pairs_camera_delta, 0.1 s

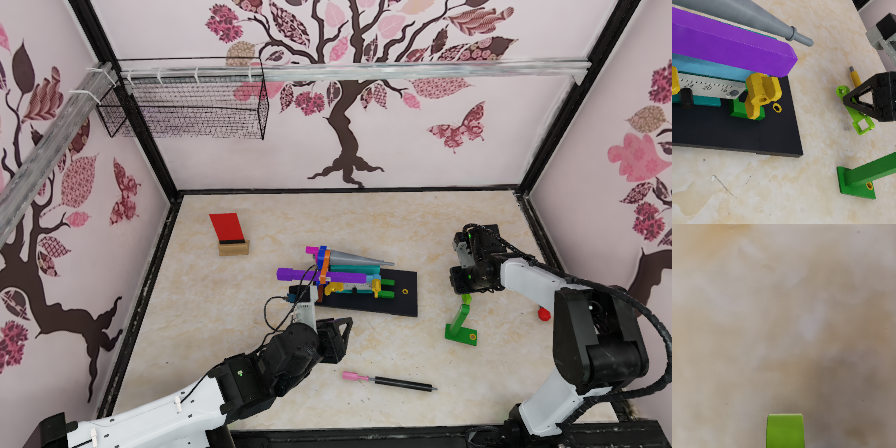R 326 152 979, -6 28 96, 99 -13 10, 12. L 5 200 752, 56 -27 78, 77 -18 -61, 38. Camera 894, 0 -64 -77

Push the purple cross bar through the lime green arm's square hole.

R: position x=-33 y=-21 z=-24 rotation rx=-3.7 ry=+5.7 rz=+10.5 grip=-12 | L: position x=+0 y=+0 z=+0 rotation rx=-0.1 ry=-0.1 rz=+0.0 grip=-1
